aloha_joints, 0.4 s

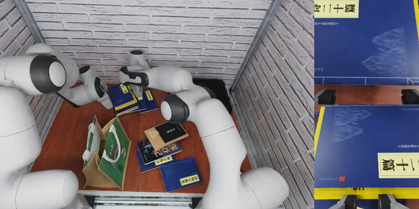R joints 22 66 13 -56 -3 121 -42, 665 100 60, -9 14 -99, 90 44 -2, 25. L joints 8 36 -13 -120 -20 161 125, 594 244 47, 11 -25 -96, -90 -44 1, 78. Camera -115 -40 891, 63 -1 -78, 1 -100 3
[0.145, 0.624, -0.229, -2.090, -0.345, 2.803, 2.181, 1.00, 0.386, 1.156, 0.225, -0.980, -0.048, 2.107, -0.737, 0.32]

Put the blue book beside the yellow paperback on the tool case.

[0.124, 0.638, -0.226, -2.063, -0.337, 2.798, 2.157, 1.00, 0.389, 1.166, 0.226, -0.964, -0.048, 2.108, -0.735, 0.33]
